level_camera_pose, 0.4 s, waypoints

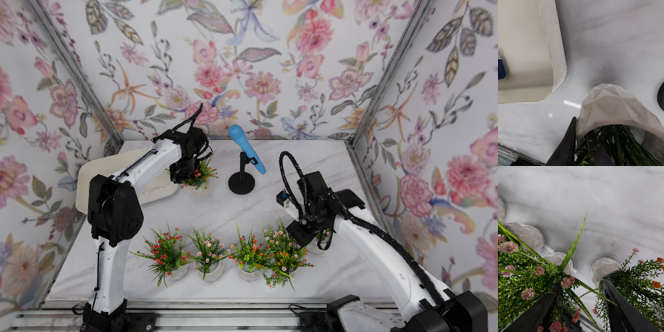R 152 653 288, -16 97 19, 73 -1 68, 60. L -233 686 495, -20 97 15, 96 15 25, 12. Camera 794, 0 77 64, 100 0 0
R538663322484597519573499568060 L442672374480597515596515525012

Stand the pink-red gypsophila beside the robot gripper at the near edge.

R549666322486598516584503554061 L436673363481597515596515524000
